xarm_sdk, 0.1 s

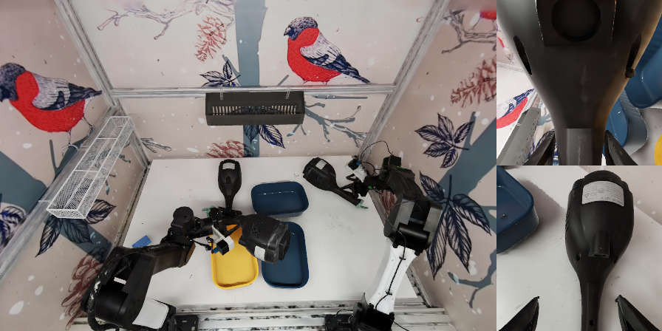R 504 -387 112, 47 59 -66, 78 -62 1, 72. L 288 75 201, 27 -96 -3, -25 -4 -97, 44. Camera -93 43 896, 67 0 -74, -1 -100 0
right.set_servo_cartesian([504.3, -387.2, 112.2, 179.4, -48.9, 52.1])
right.set_gripper_position(677)
left.set_servo_cartesian([287.9, 75.4, 201.5, -91.8, -14.5, -163.6])
left.set_gripper_position(414)

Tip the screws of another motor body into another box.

right.set_gripper_position(680)
left.set_servo_cartesian([258.9, 65.1, 180.4, -92.2, -19.6, -174.5])
left.set_gripper_position(0)
